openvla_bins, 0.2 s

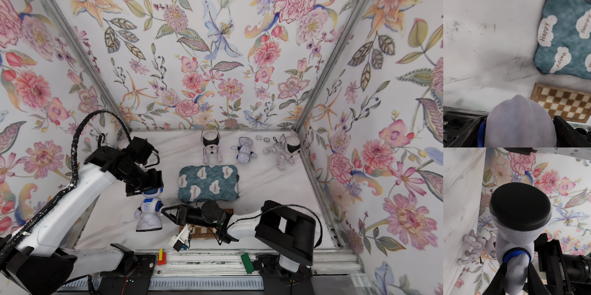R -203 236 602, -99 -13 10, -5 -34 -94, 24. L -272 158 633, 5 52 85, 96 -26 10, 77. Camera 796, 0 -64 -77

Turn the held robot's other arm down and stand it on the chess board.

128 128 128 128 128 128 36 132 128 127 130 161 121 95
